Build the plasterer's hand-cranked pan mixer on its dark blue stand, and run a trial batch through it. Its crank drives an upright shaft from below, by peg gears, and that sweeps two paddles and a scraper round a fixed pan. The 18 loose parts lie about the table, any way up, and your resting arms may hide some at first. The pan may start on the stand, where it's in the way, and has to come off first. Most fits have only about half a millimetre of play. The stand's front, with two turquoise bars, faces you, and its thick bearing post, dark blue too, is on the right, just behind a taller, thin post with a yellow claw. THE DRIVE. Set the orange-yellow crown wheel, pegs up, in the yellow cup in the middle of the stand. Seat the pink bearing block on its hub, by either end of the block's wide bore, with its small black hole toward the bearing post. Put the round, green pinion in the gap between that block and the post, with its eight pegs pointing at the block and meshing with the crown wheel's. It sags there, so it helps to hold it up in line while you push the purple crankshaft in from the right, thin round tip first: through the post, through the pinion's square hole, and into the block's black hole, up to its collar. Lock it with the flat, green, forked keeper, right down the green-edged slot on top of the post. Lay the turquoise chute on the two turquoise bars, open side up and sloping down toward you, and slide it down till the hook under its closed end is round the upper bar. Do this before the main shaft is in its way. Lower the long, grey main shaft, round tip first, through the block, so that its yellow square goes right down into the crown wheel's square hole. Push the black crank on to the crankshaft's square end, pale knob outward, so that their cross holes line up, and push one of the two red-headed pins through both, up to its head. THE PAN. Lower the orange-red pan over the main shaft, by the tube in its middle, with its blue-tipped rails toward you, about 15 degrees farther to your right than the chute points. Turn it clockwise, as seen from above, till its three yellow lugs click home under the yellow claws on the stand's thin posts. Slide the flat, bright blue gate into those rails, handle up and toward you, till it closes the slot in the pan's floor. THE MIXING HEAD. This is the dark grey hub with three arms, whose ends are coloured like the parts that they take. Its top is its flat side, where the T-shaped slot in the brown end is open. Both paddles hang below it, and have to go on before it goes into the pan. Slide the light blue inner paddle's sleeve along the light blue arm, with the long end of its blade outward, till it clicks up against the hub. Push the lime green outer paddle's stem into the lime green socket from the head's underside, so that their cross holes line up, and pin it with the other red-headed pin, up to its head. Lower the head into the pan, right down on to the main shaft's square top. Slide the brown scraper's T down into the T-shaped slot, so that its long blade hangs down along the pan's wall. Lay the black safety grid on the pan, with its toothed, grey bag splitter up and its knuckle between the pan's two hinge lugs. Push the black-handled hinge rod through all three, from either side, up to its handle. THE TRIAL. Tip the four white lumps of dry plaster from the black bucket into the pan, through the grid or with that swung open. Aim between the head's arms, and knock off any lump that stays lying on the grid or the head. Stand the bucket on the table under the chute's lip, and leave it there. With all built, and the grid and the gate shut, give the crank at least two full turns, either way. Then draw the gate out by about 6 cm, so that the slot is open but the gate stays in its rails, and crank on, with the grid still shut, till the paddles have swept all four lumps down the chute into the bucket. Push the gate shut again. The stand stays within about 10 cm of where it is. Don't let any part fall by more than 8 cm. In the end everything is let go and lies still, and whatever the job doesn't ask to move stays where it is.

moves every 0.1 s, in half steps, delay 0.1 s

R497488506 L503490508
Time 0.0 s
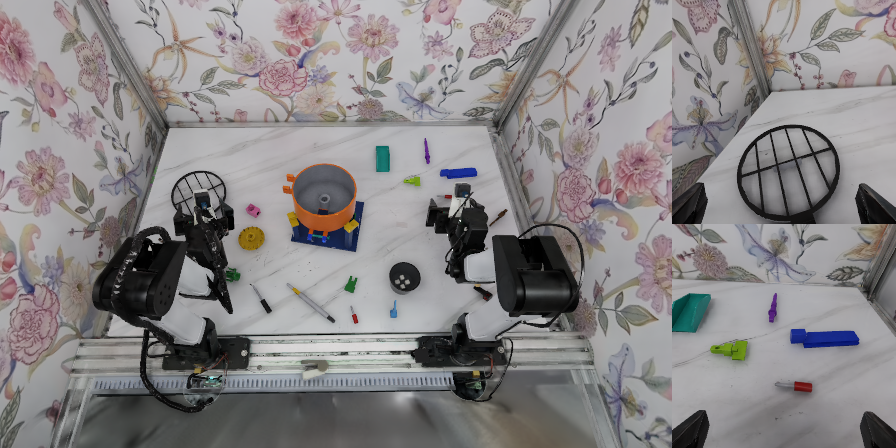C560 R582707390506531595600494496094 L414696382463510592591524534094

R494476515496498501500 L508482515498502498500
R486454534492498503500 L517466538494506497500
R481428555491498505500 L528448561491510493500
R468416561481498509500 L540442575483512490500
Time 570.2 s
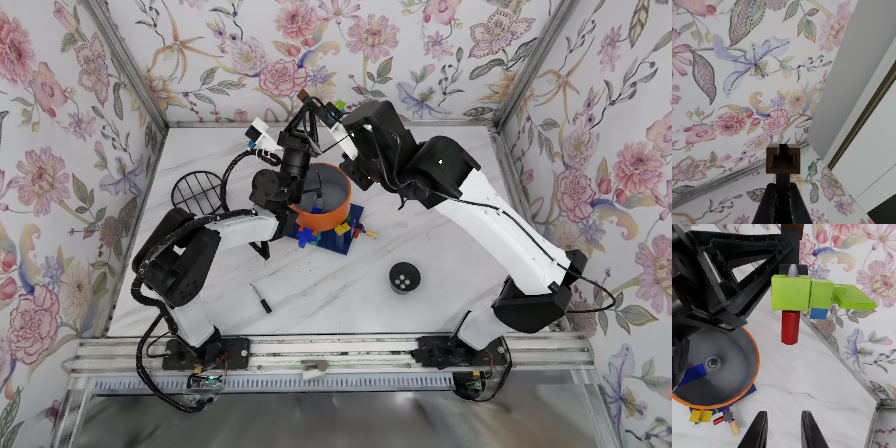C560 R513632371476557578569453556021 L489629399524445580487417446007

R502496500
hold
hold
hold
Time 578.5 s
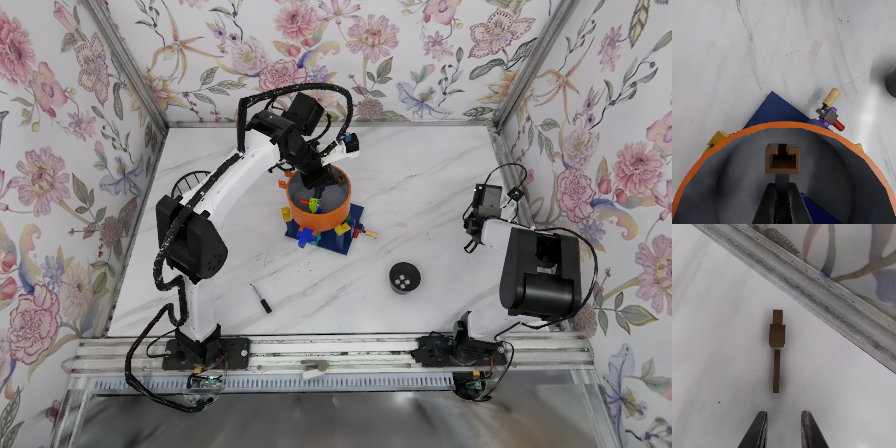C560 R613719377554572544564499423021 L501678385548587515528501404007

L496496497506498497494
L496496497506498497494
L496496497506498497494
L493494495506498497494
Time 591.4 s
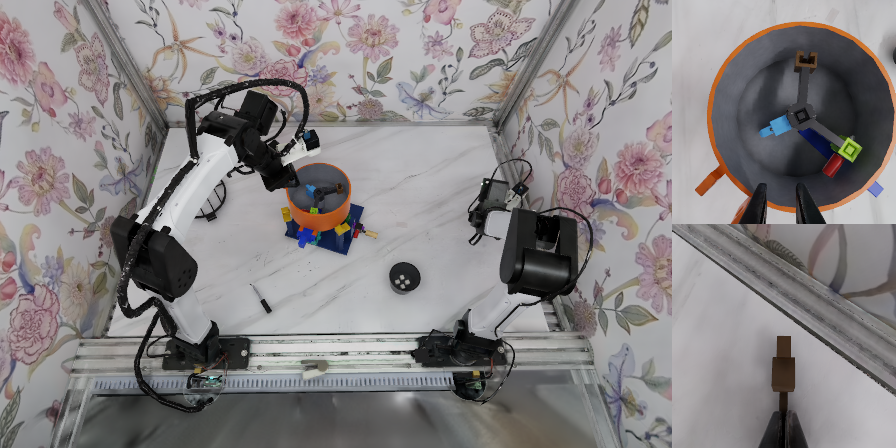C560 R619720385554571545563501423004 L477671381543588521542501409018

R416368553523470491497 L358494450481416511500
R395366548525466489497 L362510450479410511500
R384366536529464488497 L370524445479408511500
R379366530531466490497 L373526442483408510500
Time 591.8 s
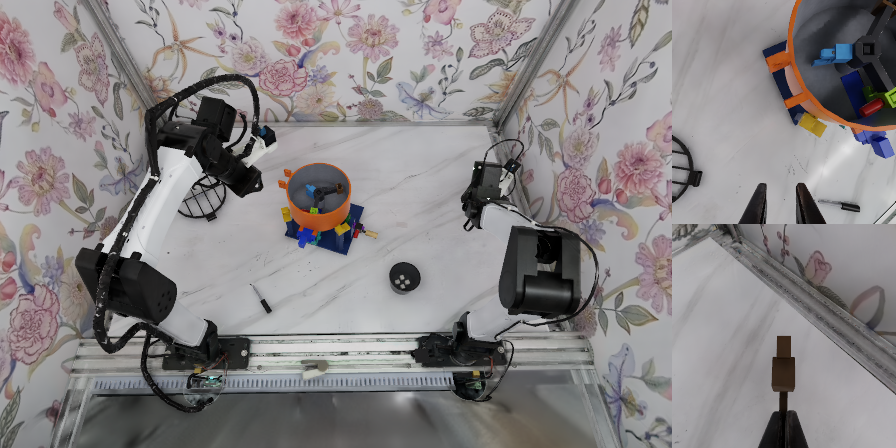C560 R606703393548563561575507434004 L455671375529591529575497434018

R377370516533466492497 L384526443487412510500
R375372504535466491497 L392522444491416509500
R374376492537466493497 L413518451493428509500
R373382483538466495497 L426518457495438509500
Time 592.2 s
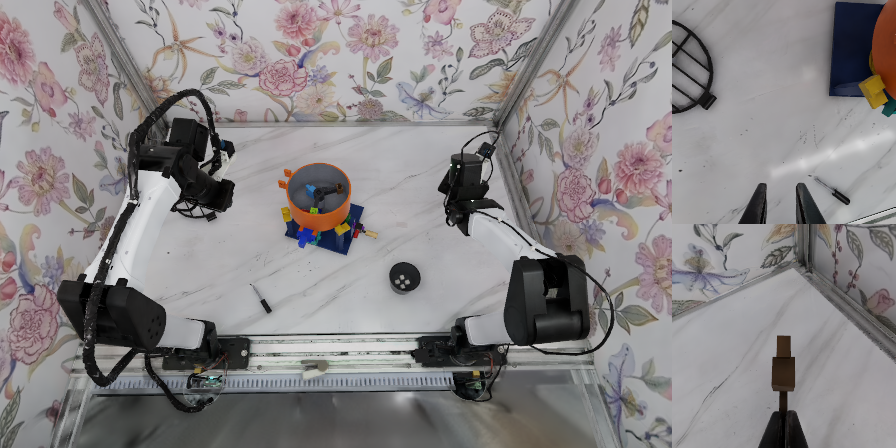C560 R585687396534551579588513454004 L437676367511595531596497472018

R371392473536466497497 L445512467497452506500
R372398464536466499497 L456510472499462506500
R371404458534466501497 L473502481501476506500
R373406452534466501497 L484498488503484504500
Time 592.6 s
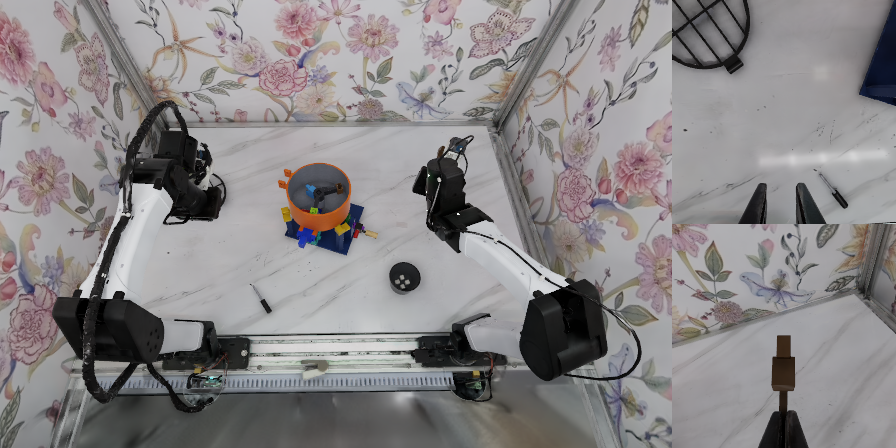C560 R562673392514537592596517478004 L430679362503596529600499495018

R370412451533464502497 L489494493503490504500
R370416447531464502497 L491494493503494504500
R368426447524464501497 L493494493503496504500
R364430449522464501497 L493494493
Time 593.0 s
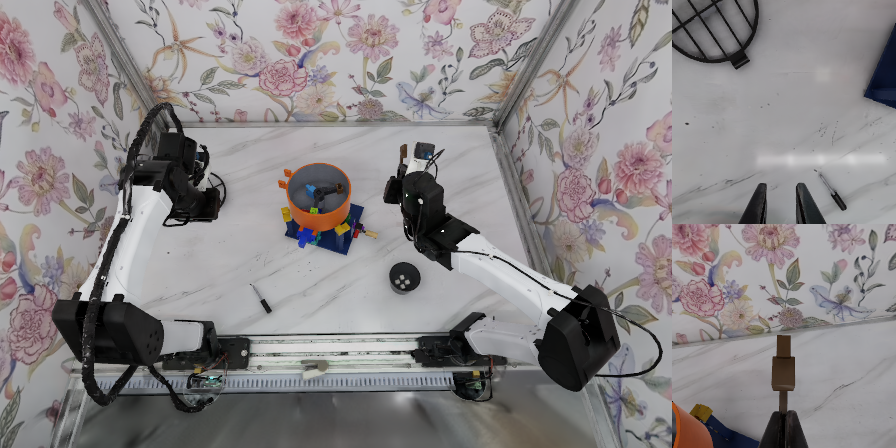C560 R538664384492526596598518504004 L429679361501596529600499499018

R361438454520466497497 L493496495
R354440461518466496497 L496498497
R350454463515468494497
R352464465513470492497
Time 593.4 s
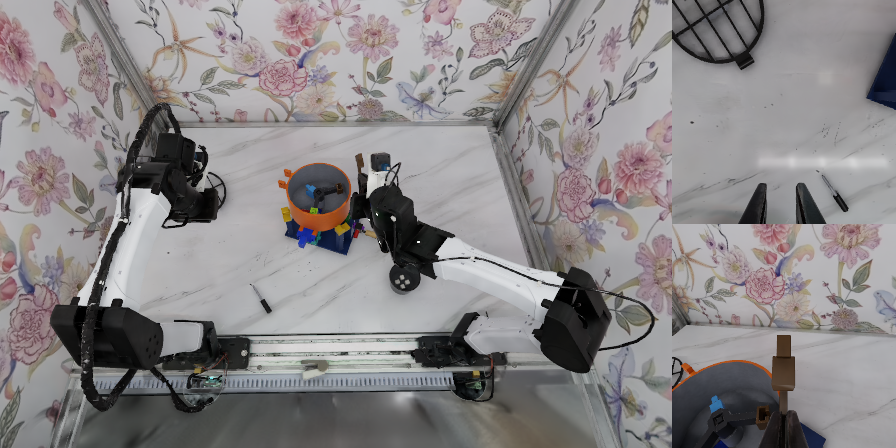C560 R514663376471524593596511527004 L428678361499595531600501500018

R354482465511474489497
R356494465510474487497
R360510462510476487497
R364520462510476485497
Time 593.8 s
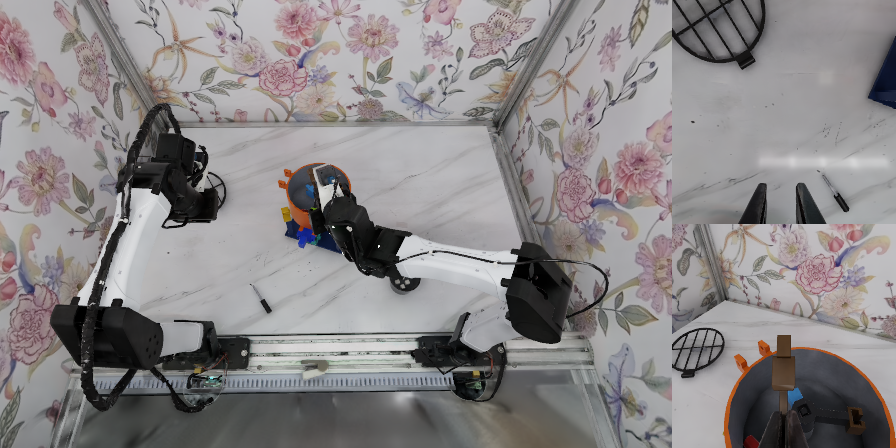C560 R490668369458528586590500544004 L428678361499595531600501500018

R372532460510478485497
R376540460510478485497
R386552459510480487497
R392562458508480487497
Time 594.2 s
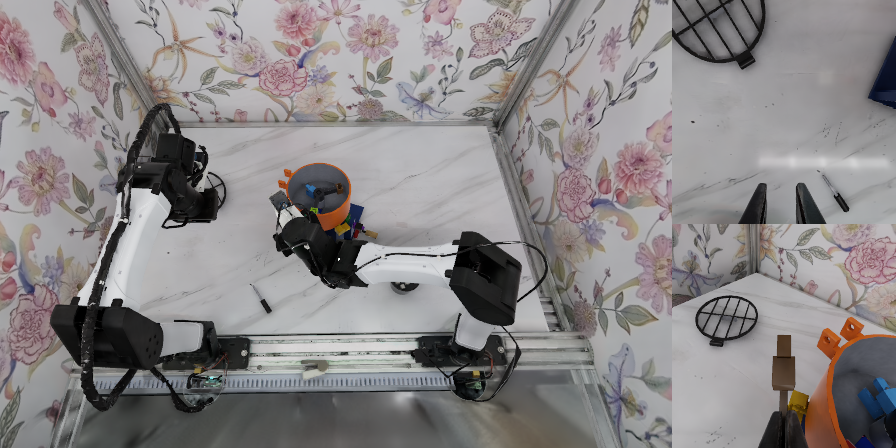C560 R470682363450534580581486557004 L428678361499595531600501500018

R408570460509482489497
R423570464509482491497
R448556473508486497497
R463544479508488501497
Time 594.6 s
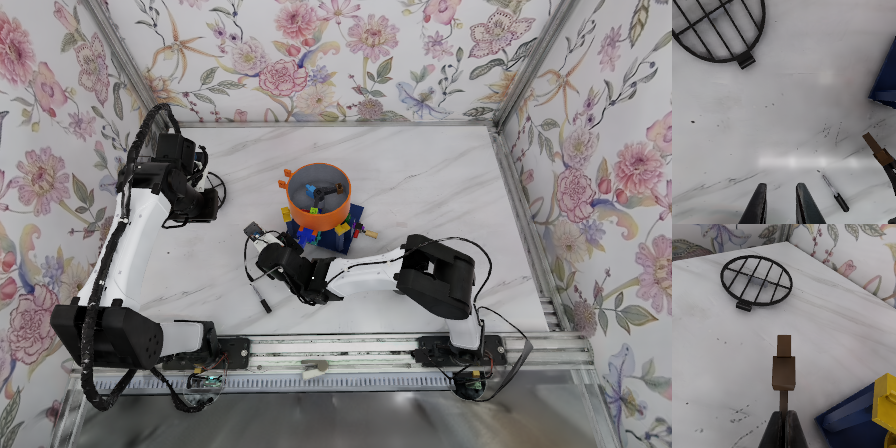C560 R459702357448541575572475564004 L428678361499595531600501500018

R480520486507492507497 L505494495495496495500
R492514489505492509497 L509488493490492489500
R495504491503494510497 L517496494479482477500
R489492493503496510497 L526504501471472467500
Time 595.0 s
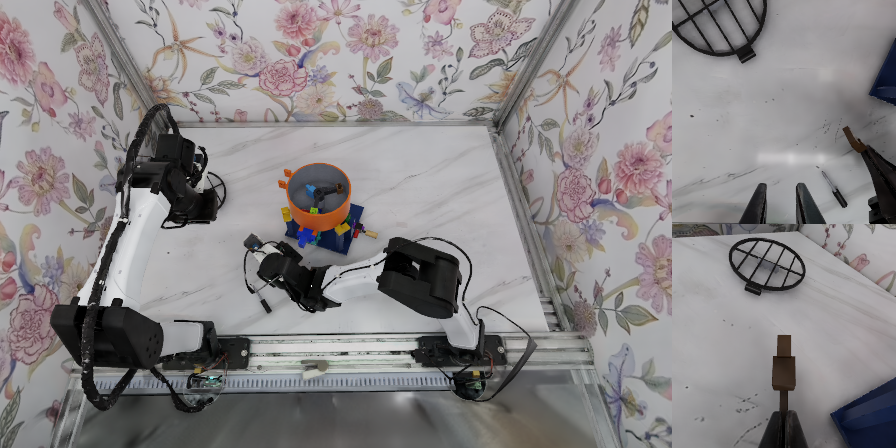C560 R458709355447541574570472566004 L428678360499596529600500502018

R485484494501496510497 L538522501460462457500
R485482494501498508497 L546534498453456450500
R487486494501498508497 L550538499451450448500
R489486493501498508497 L553538501449448448500
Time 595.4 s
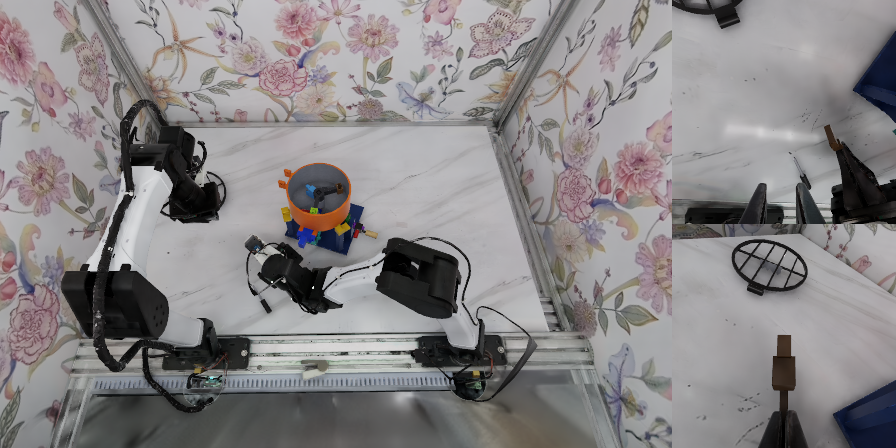C560 R458709355445540573569472567004 L431683360513599510596485523018

R489488495501498506497 L555534501451448452500
R491490495 L553530503454450456500
R493494495 L550526499459456461500
R494494497 L548526500463462467500
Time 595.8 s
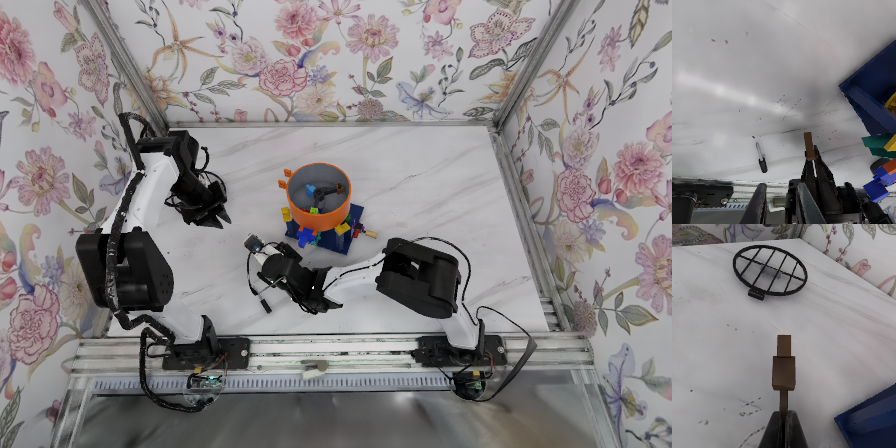C560 R457708355444539573569473567004 L437690361532594494583475550018

R496494497 L544526494470472474500
R496494499 L539528491477480479500
R496494501 L529520492484486484500
R498494500 L522512495488492487500
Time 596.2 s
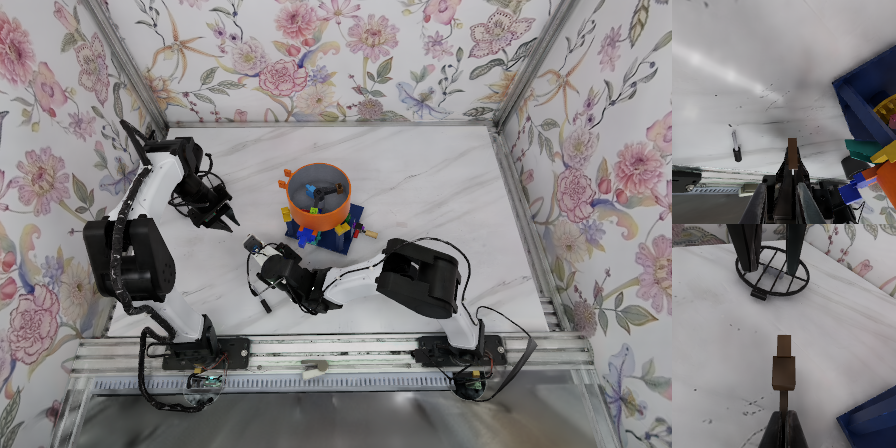C560 R457708354444539573569473567004 L441694361542590489573474563018

R498494502 L518506498491496491500
R498496502 L516506496491498491500
R498496500 L515506494491498493500
L513506494491498493500
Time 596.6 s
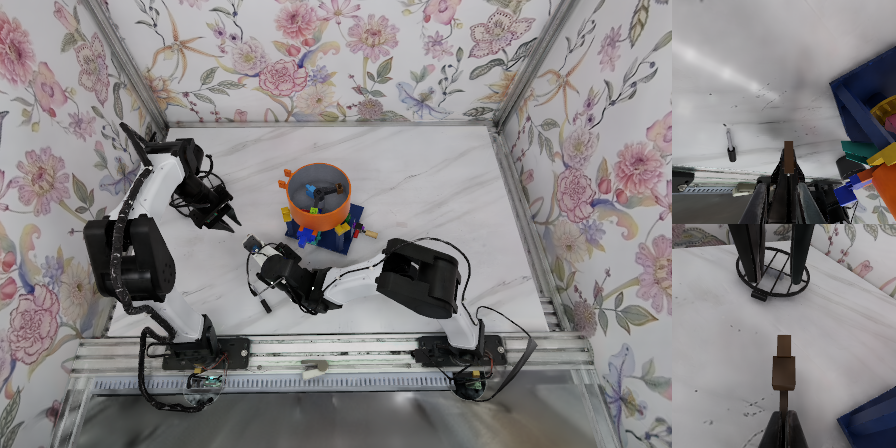C560 R457708355444539573569473567004 L442695361544589489571473565018

L511504494491498493500
L509502495493500495500
L507500493
L505498493
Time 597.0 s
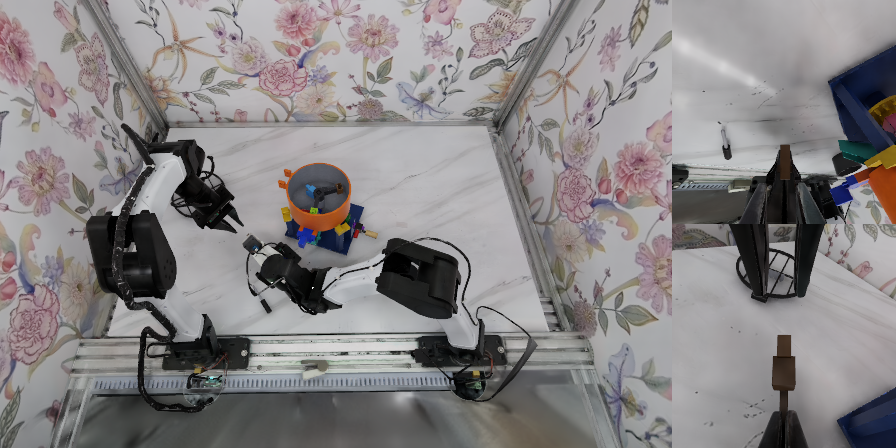C560 R457708355443538573569474567004 L443696361546588487569473567018

L503498494
L501498494
L499498496
hold
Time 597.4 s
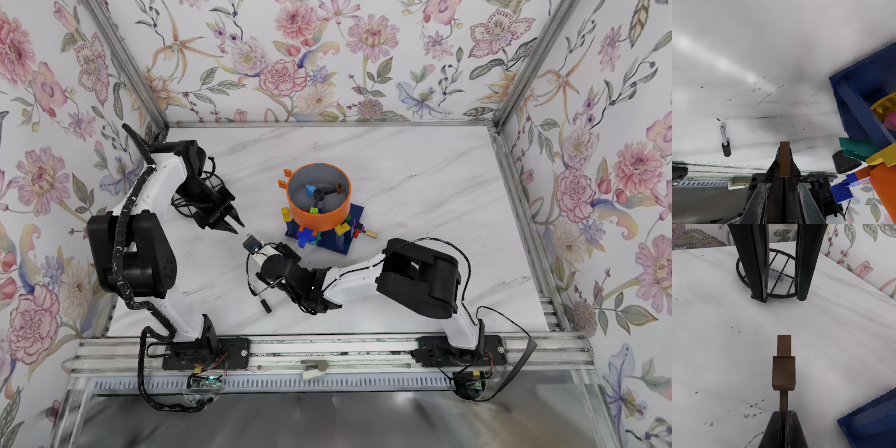C560 R457708355443538573569474567004 L443696361547587486569473567018

hold
hold
hold
L504506501503498504515
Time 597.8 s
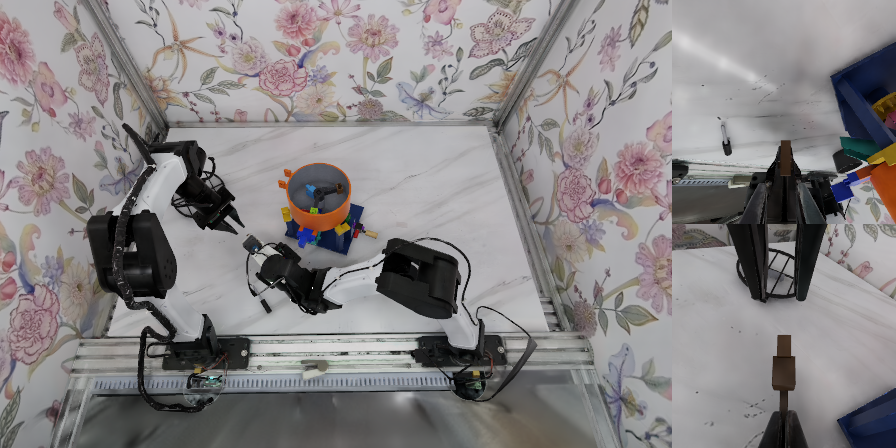C560 R457708354443538573569474567004 L443696360547587486569474567018

L508514503505498505515
L512522502505498505508
L511524507509498505500
L508522511511498505500
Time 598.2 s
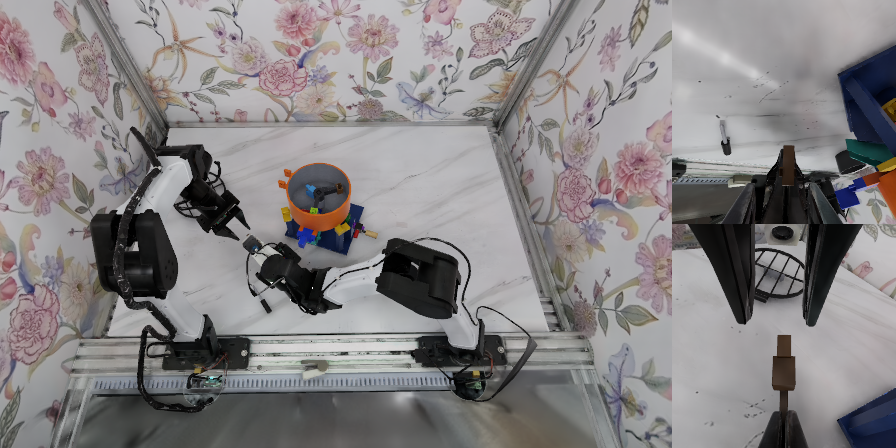C560 R457708354443538573569474567004 L446699359547587483570476568033

L508522513513498504500
L508518513513498504500
L508518513513498504500
L502508516513498504500
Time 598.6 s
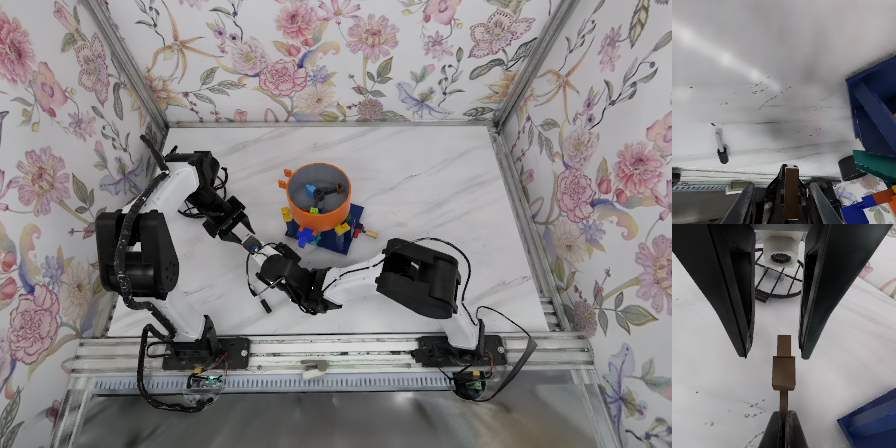C560 R457708354443538573569474567004 L448703358546587483570477568033

L498502516512498502500
L496496517512498502500
L496496513510500503500
L495494511510500503500
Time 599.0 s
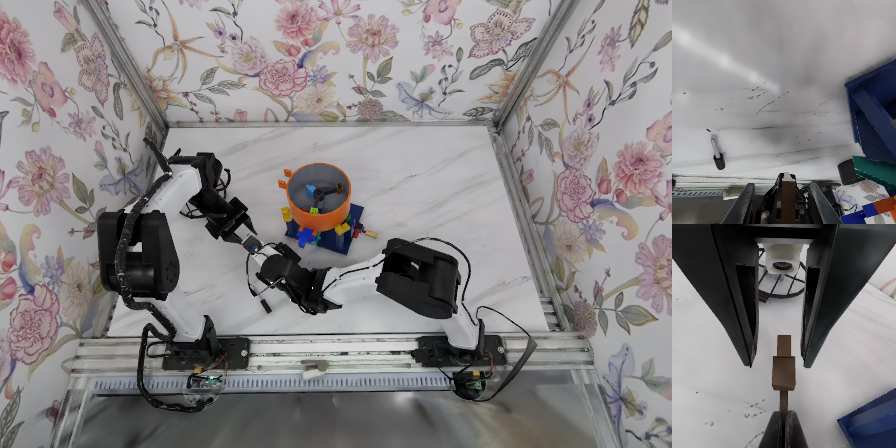C560 R457708354443538573569474567004 L449704358546587484569476568033

L495494511510500503500
L495494509508500503500
L495498507506500503500
L497502504
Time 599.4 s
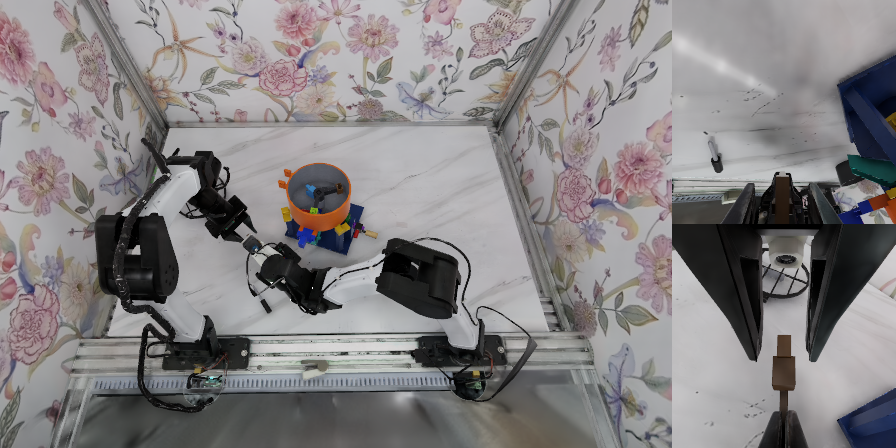C560 R457708354443538573569474567004 L448703359546588487569474567033

L496502503
hold
hold
hold
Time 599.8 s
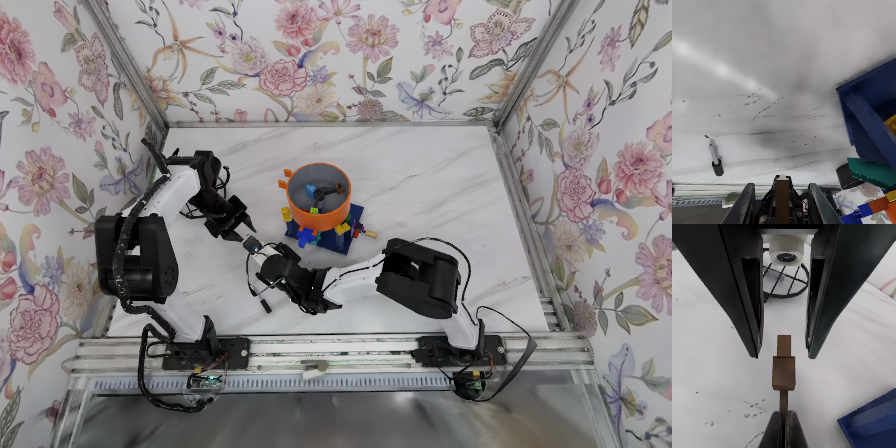C560 R457708354443538573569474567004 L448704360545589488570474567033

L500500500500500500467
L500500500500500500467
L500500500500500500487
L500500500500500500495
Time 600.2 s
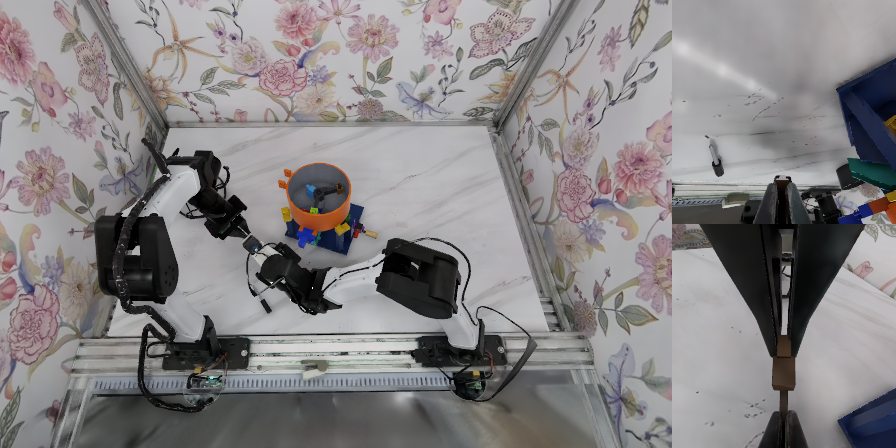C560 R457708354443538573569474567004 L448704360545589488570474567007

L500500500500500500495
L500500500500500500495
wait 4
R500500502500500500515
R500500502500500500515
R500500502500500500511
hold
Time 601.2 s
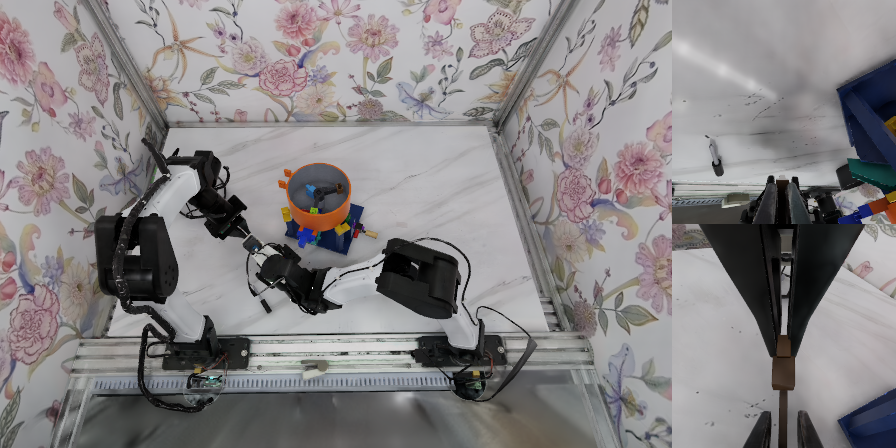C560 R457708354443538573569474567017 L448704360544589488569474567007

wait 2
R507494489
R513490478
R520488469
R524484467
R525482473
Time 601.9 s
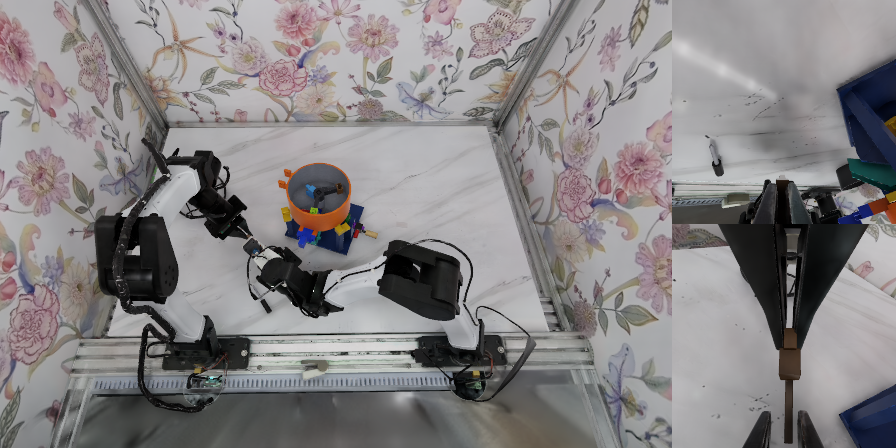C560 R457707352443538573569474568017 L448704360544589488569474567007

R524486481
R524492483
R524496483
R524496481
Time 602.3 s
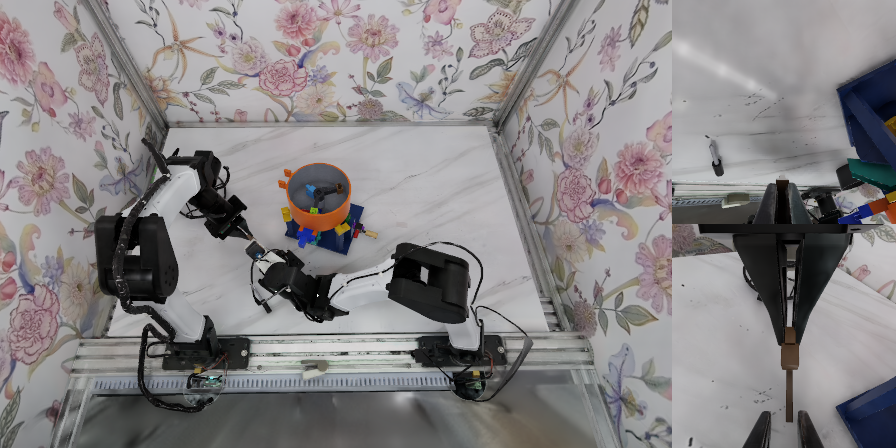C560 R459705349443537573569474568017 L448704360544589488569474567007

R524494481
R520496485
R517498490
R515502494
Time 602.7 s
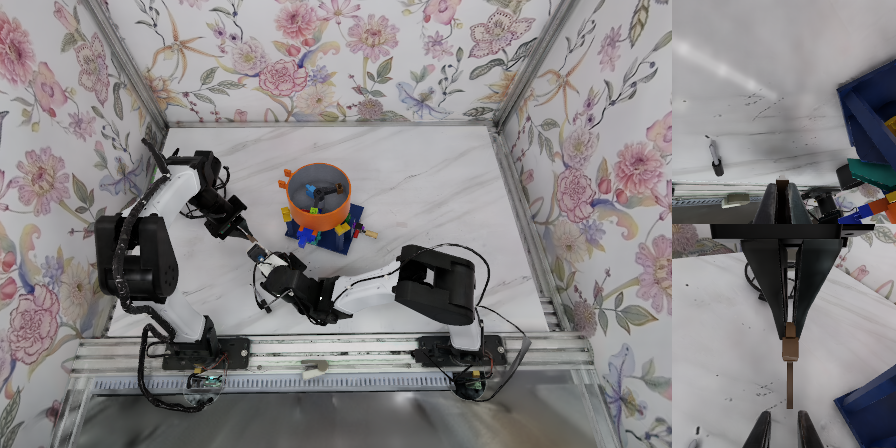C560 R460704347442537573569474568017 L448704360544589488569474567007

R515504494
R515504494
R513504494
R509502495
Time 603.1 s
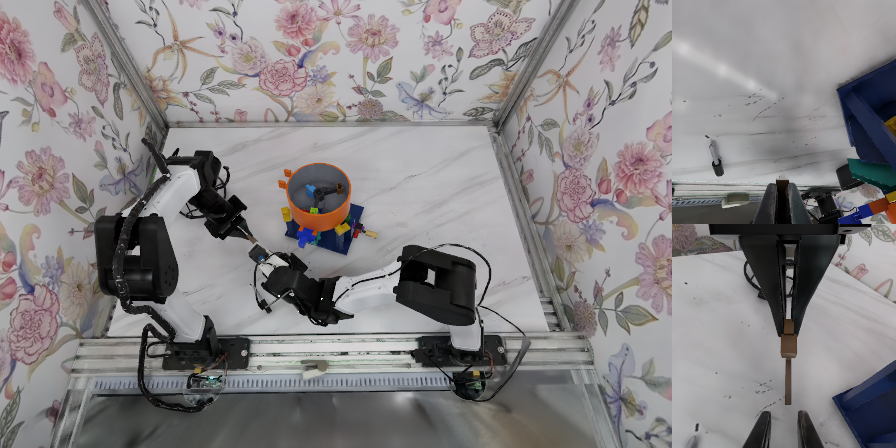C560 R461704347443538573569474567017 L448704360544589488569474567007

R506500497
R504502497
hold
hold
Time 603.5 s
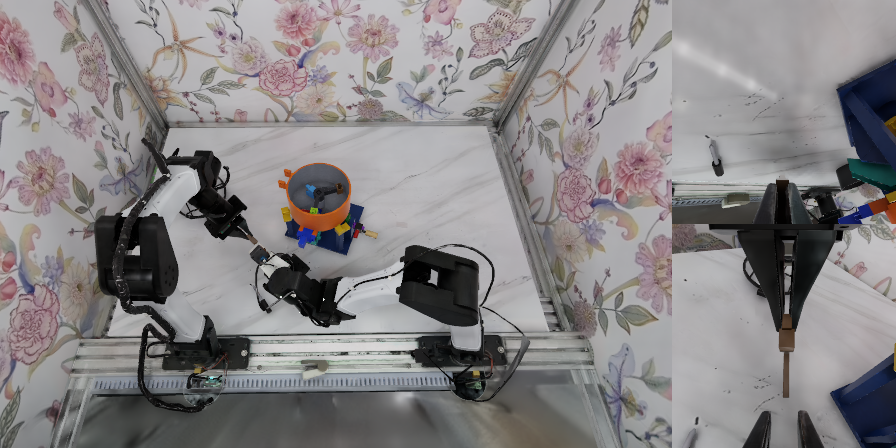C560 R462704346443538573569474567017 L448704360544589488569474567007

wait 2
R504480497 L501482510502502500494
R507460493 L505464520506502499494
R528428500500510500500 L509428541516510498494
R546404512500518500500 L516400556524518497494
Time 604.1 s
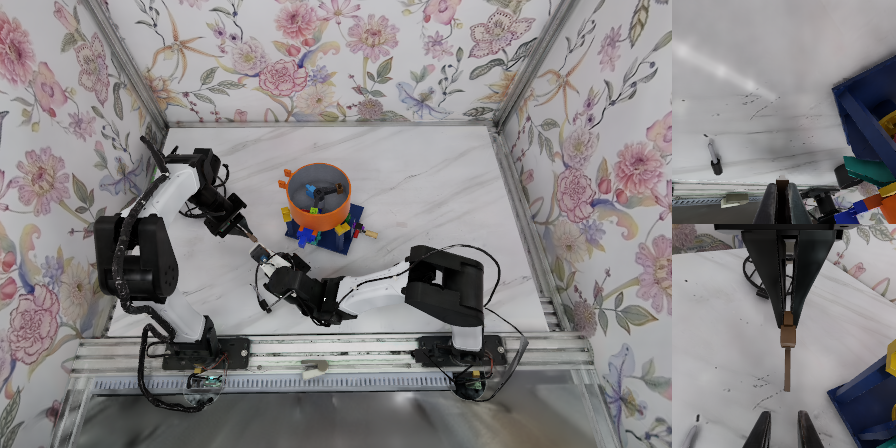C560 R463701346444538573569473567017 L448701362544589490569473566007

R575398530502530500500 L529382565534534496494
R593400544502538498500 L541380563540548495494
R615416558503546496500 L553394553542560496494
R628432570503552494500 L561404548544568498494
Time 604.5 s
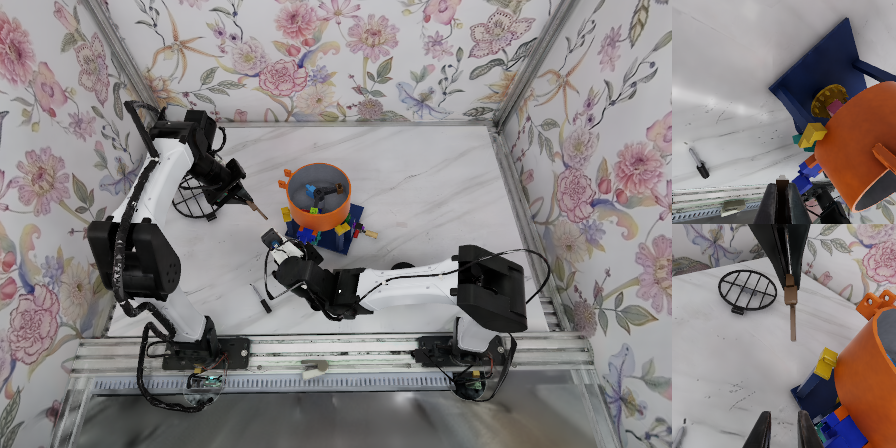C560 R472686347450536578576475560017 L451683373545589504576459551007

R643448576505558493500 L568418539548574500494
R649458573507560493500 L573424537552576499494
R654474566507562493500 L577436532554578499494
R661488559509562491500 L579440534556578499494
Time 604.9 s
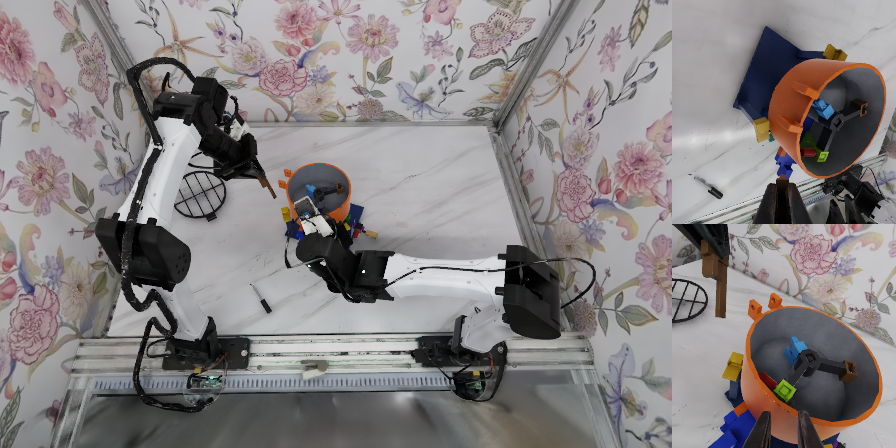C560 R494673358475533591590474534017 L462665380548587513587451505007

R656516550509560489500 L583448533559578500494
R649530541509556489500 L587450533561578500494
R617548529509546491500 L594456528563578502494
R591556520507536493500 L599460529567578501494
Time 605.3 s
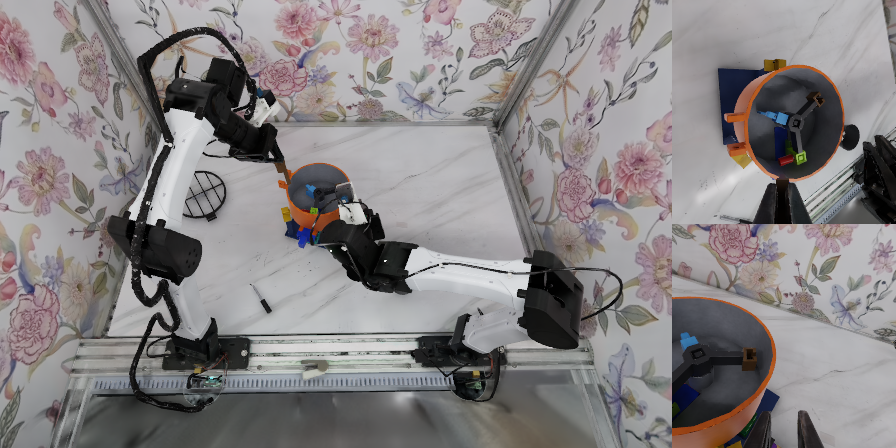C560 R517673366503529596595471506017 L474656384553583518581457460007

R556550511506524497500 L605468529570578499494
R532538510506516501500 L609472532574578498494
R515518508506510503500 L615490533572574497494
R509510509504508501500 L617510531570570497494
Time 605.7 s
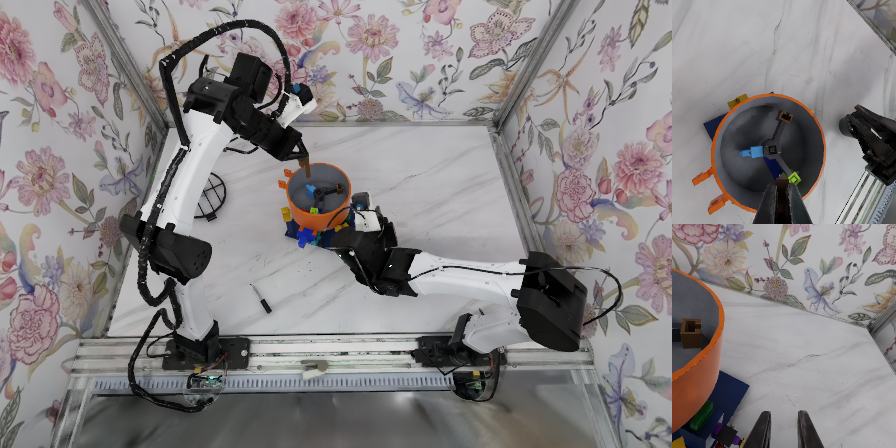C560 R526681366513527595595468496017 L488651383559578521559476423007

R505506509502506500500 L600538527556554495494
R505506509502506498500 L580546522546540494494
R505508509501506496500 L551522521537524489494
R507508509501506496500 L537490521534514485494
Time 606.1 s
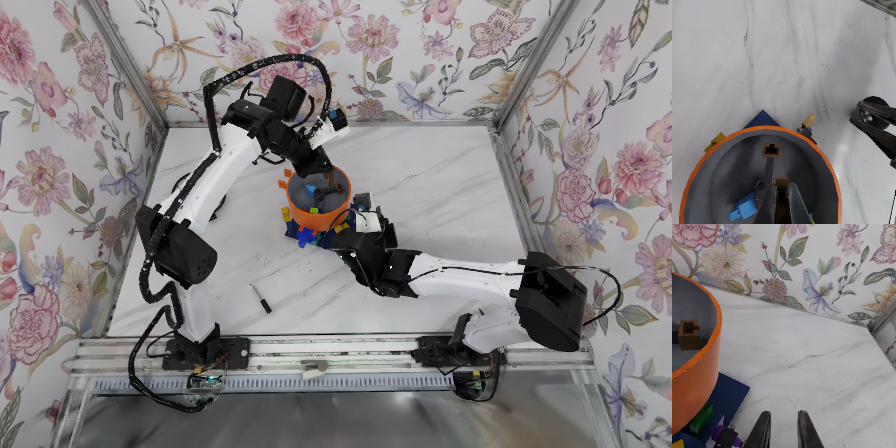C560 R526681366513526596595470495017 L501664383561578515537489408007

R505510507499504496500 L527464523532508484494
R503508506 L523458519526506486494
R500504502 L521460519523506489494
L518468516519506491494
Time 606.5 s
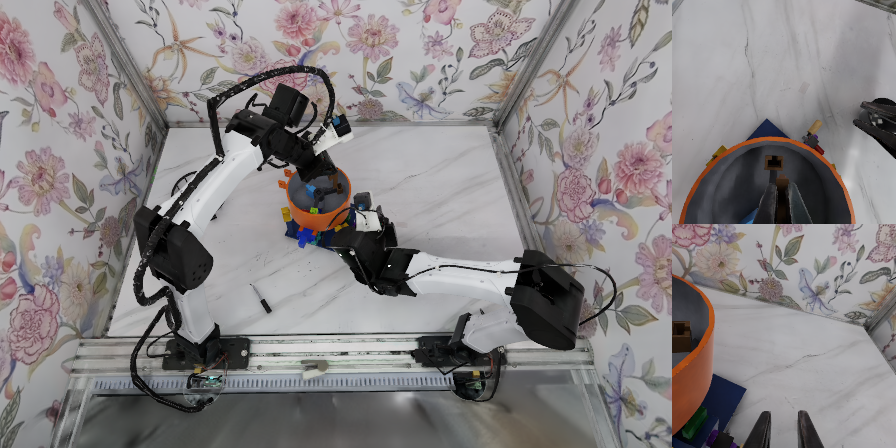C560 R527682367516526595595469493017 L503665383564575519534495406007

L516470514517504492494
L516470514517504492494
L514472512515504492494
L509478509511502494494
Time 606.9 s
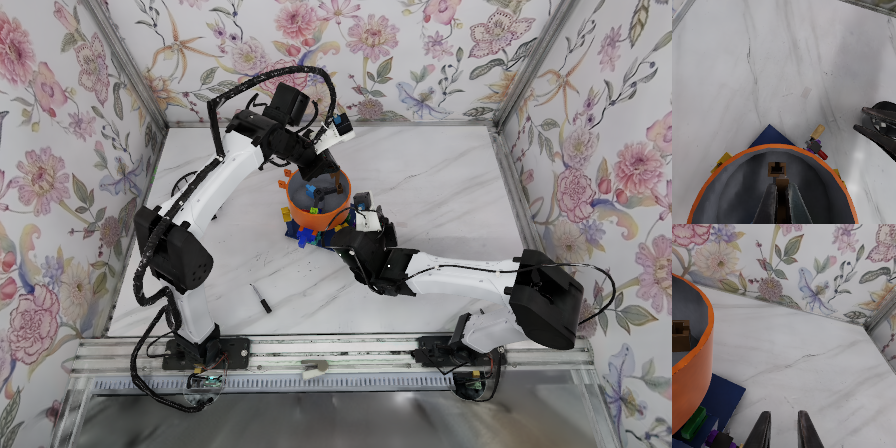C560 R527682367516526595595469493017 L504664385565573521533498405007

L505482505507502495494
L502488502
L502494500
hold
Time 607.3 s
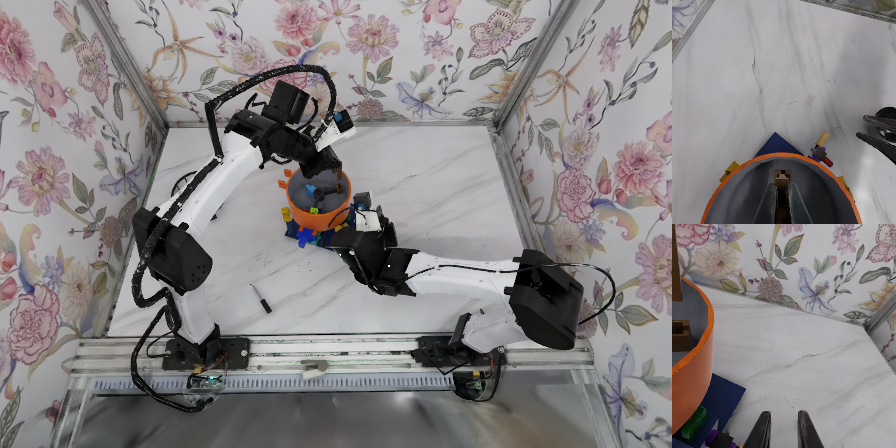C560 R527682367516526595595469493017 L505662386567571523532501405007

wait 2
L506502497
L510506497498504500494
L516508498498506502494
L514508498
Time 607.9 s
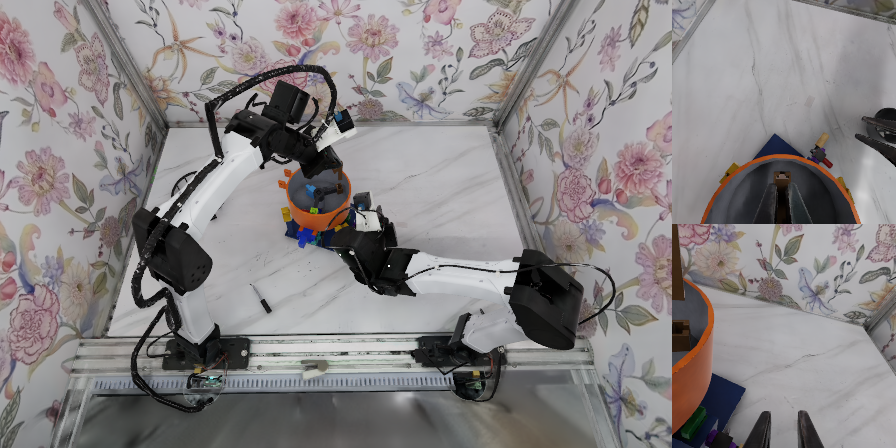C560 R527682367516526595595469493017 L505661385567570523531502405007

L514516500
L512534502495502505494
L511538505493502505494
L511544507493502505494
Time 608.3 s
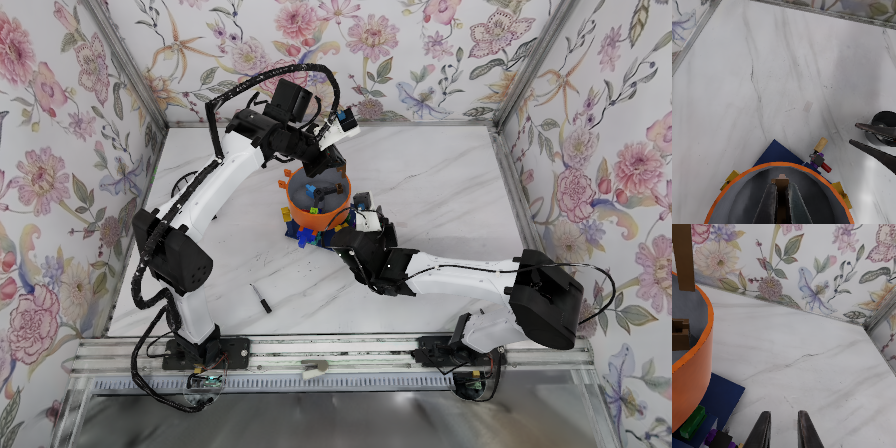C560 R527682367516526595595468493017 L507659385568569523529504404007

L511550509493500505494
L511552511493500505494
L509560509491500507494
L507562509491500507494
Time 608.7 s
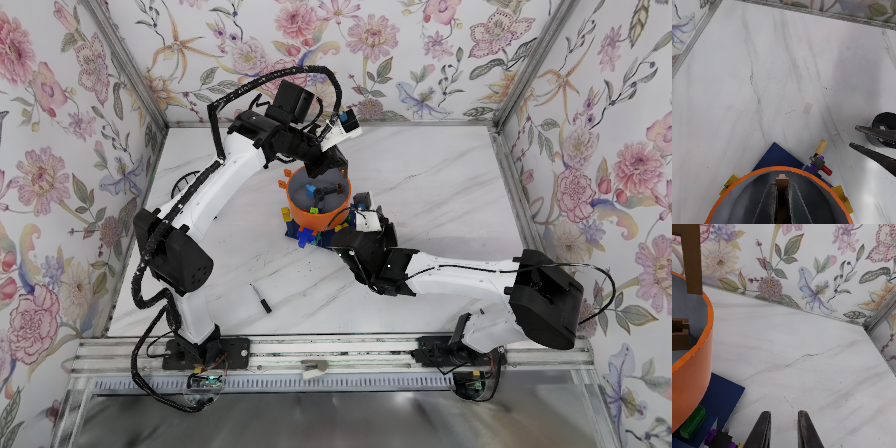C560 R527682367516526595595468493017 L508660385569569523528504404007

L505562509491500507494
L505564507491500507494
L505562507491498505494
L505560507491498505494
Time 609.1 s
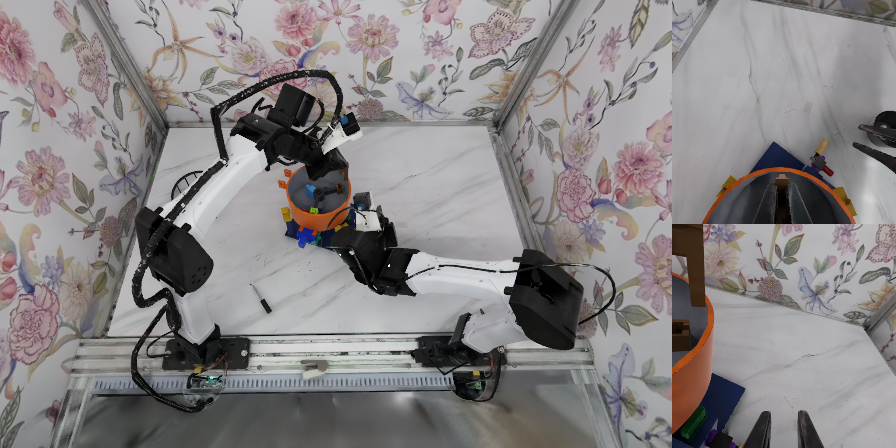C560 R527682367516526595595468493017 L509662385569569523528504404007

L503558508493498505494
L503552508493498505494
L503552506493498505494
L503550504493498505494
